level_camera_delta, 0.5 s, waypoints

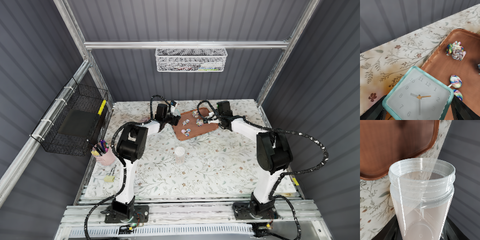R 256 745 643, 13 63 77, -25 -73 64, 55. L -41 803 690, 44 53 73, 85 2 -53, 79. Camera 876, 0 78 63, 100 0 0

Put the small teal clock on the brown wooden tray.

R468504442514482577485 L504551494494504501471
